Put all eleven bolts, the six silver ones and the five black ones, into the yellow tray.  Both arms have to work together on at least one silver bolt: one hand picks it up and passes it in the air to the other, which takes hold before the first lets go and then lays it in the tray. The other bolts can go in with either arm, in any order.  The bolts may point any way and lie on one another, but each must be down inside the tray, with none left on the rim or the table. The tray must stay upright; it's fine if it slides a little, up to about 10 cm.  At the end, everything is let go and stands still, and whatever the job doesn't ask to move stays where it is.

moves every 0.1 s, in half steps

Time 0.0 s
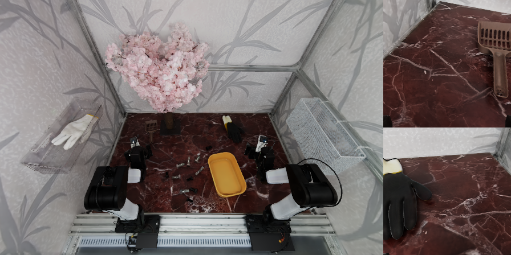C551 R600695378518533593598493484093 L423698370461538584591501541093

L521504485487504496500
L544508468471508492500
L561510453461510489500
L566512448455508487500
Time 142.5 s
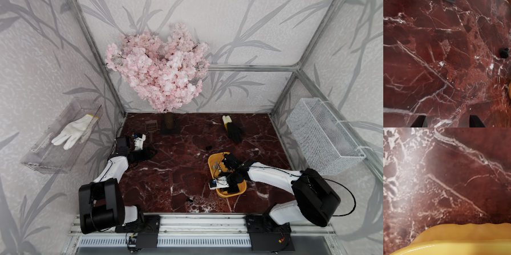C551 R543711318463593493477498597021 L449692359550564558582443493034

R494378501502512495510
R497368490495524487500
R481420467488532477500
R466474452484538472500
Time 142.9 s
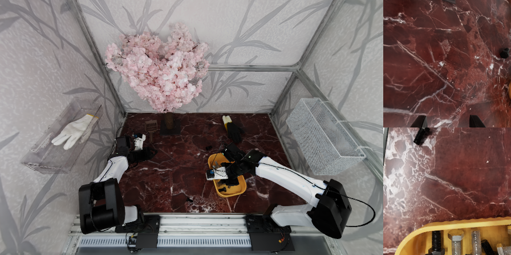C551 R535689319460592500482492598026 L449692359550564558582443493034

R458516449482540469500
R450534465487544471514
R441536481493546474514
R434536485498546479508
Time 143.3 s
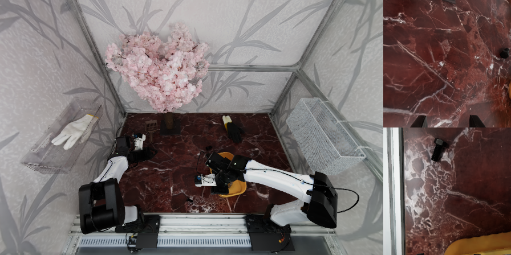C551 R528691311471596497493501600039 L449692359550564558582443493034

R446530496502540486500
R443528498503540487500
R437528496504540487500
R427532493504538487500
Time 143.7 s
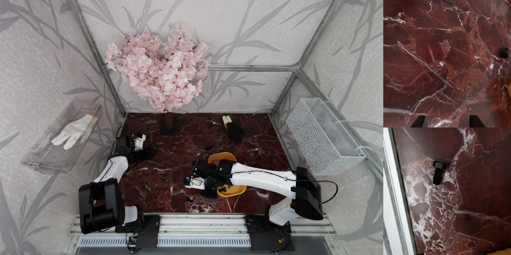C551 R518694308477597500508502600039 L449692359550564558582443493034

R437532492504532487500
R459540499505530488500
R474544507505528488500
R480548506506526490500
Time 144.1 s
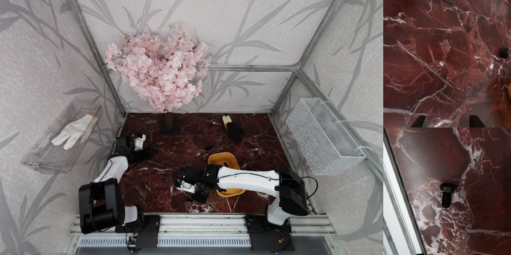C551 R509699305482598502521502598039 L449692359550564558582443493034

R480546506504522491500
R482540505505518493500
R483534506506514495500
R483530506506512495500
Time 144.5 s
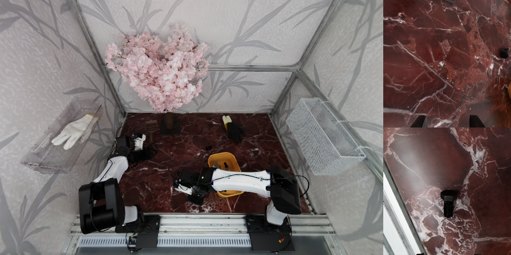C551 R507703304484599502527502596039 L449692359550564558582443493034

R485530506506512495500
R486532507505512493500
R488532506507510492500
R492528506508508494500
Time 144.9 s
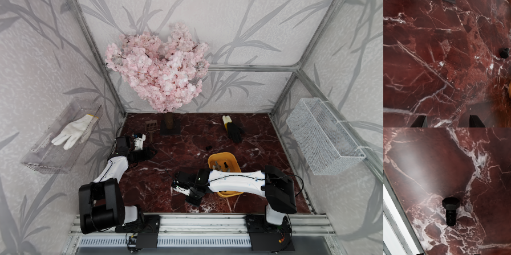C551 R505705304486599503531502595039 L449692359550564558582443493034

R495522507506506495500
R499520507506506495500
R500520509506504495500
R500520509506504495500
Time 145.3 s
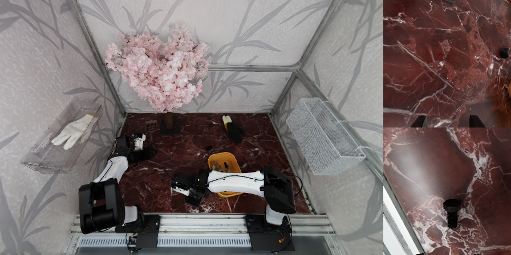C551 R505705304486599503532501595039 L449692359550564558582443493034

R500520509506504495500
R501518506504502495500
R500510504
R501504502
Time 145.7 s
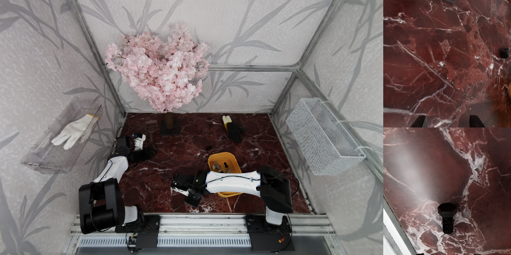C551 R505707305488599506533499595039 L449692359550564558582443493034

hold
hold
hold
hold
R503522496
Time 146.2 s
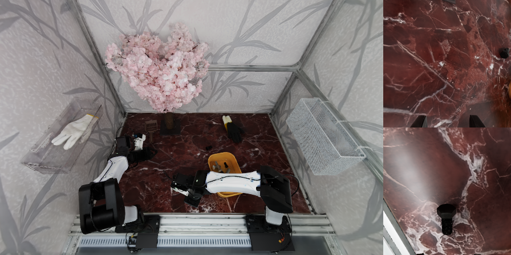C551 R504707305487599506533498594039 L449692359550564558582443493034

R503538496499498498500
R504548495
R507552496
R504542498
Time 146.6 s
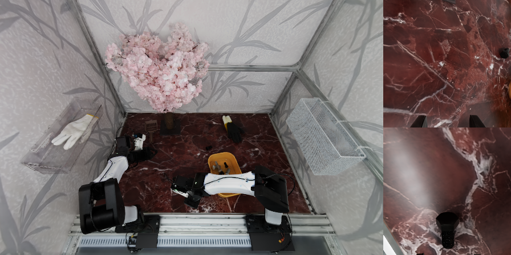C551 R504713305488599506532498595039 L449692359550564558582443493034

R500534500
R500528500
R502528499
R505526497
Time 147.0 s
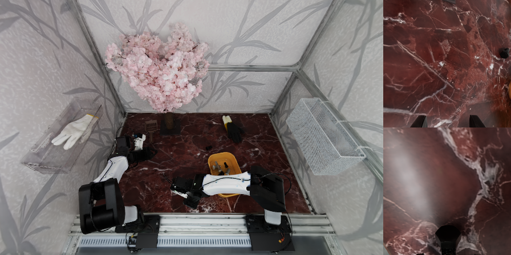C551 R503716305487599506532498595039 L449692359550564558582443493034

R505524497
R505522497
R504520498
R504516498
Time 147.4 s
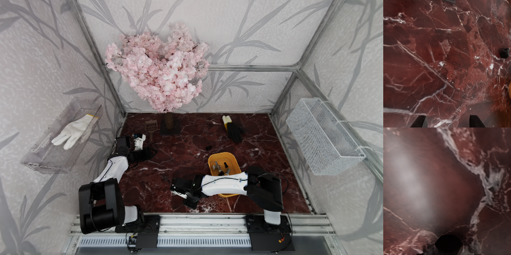C551 R503718305487599506532498595039 L449692359550564558582443493034

R506512499
R506508499
R506506499
R506506499
R506506499
R506506499
R506506499
R506506499
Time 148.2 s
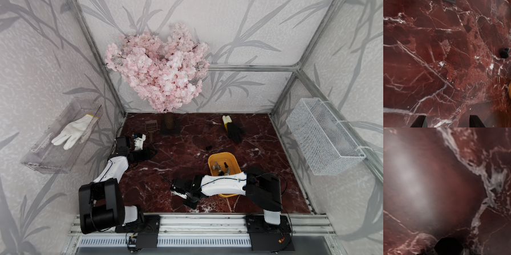C551 R503719305487599506532498595039 L449692359550564558582443493034

R505506497
R504504498500498500487
R502502499500498500487
R500500500500498500491
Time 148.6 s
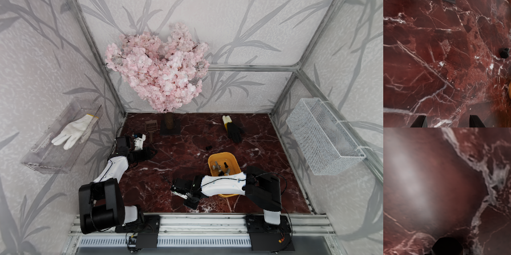C551 R503720305488599506532498595028 L449692359550564558582443493034

hold
hold
hold
R500498500500500500473
